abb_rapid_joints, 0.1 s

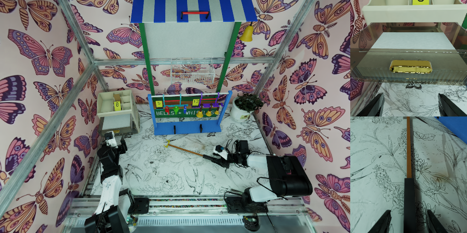R joints 1 87 24 -1 -49 -57, 251 -177 40, 29 76 -59, 93 -36 0, 42. L joints 22 51 15 21 10 4, 307 399 181, 94 20 -26, 21 -98 -1, 66. Camera -115 62 903, 63 0 -78, -1 -100 -1
T_ROB_R: MoveAbsJ [0.6,86.6,23.6,-0.9,-48.7,-57.0], vmax, fine, tool0;
T_ROB_R: g_MoveTo 41.8;
T_ROB_L: MoveAbsJ [22.5,51.4,15.0,21.0,10.0,4.1], vmax, fine, tool0;
T_ROB_L: g_MoveTo 65.5;

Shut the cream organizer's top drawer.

T_ROB_L: MoveAbsJ [22.4,65.4,22.6,28.5,12.5,4.5], vmax, fine, tool0;
T_ROB_L: g_MoveTo 65.9;
